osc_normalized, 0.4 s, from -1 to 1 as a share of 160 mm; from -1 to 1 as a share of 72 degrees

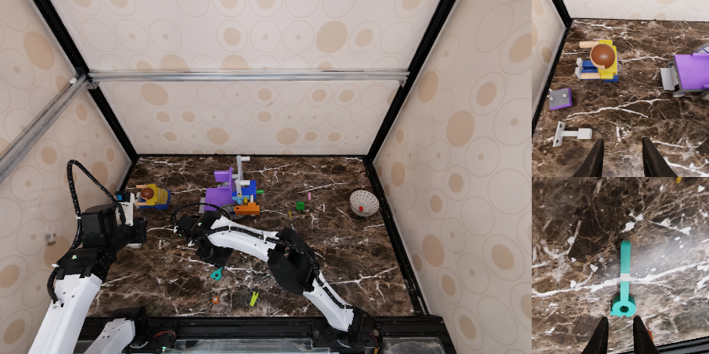R 201 96 63, 0 2 -100, -40 -92 -2, 24. L 271 323 208, 76 2 -65, 4 -100 1, 35. Camera -109 -58 888, 64 -1 -77, 0 -100 1

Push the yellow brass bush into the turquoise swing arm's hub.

[0.000, 0.002, -0.001, -0.004, -0.001, -0.002, 0.52, 0.004, -0.002, -0.006, -0.001, -0.002, 0.000, 0.27]
